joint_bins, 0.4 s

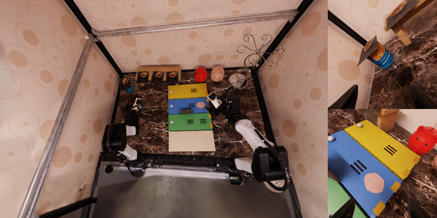R joints 14 82 45 -3 -25 -28, 375 -176 135, 62 52 -59, 70 -71 11, 76. L joints 6 101 22 68 -7 43, 407 376 109, 95 25 -18, 5 -72 -69, 76. Camera 0 0 962, 37 15 -92, 5 -99 -14

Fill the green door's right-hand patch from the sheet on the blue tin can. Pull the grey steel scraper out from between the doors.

156 176 211 34 106 60 167 148 150 155 135 146 218 167
